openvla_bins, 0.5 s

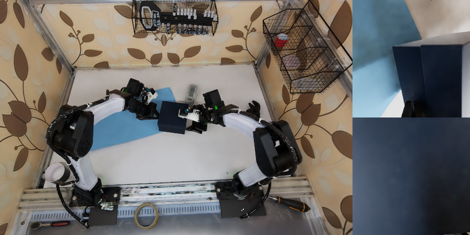R 61 19 907, -62 17 76, 14 -93 33, 70. L -85 -3 918, 67 34 67, 73 -12 -67, 0. Camera 875, 1 -51 -86

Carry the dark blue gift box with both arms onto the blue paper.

85 118 133 129 117 110 193 85 125 130 127 118 109 0
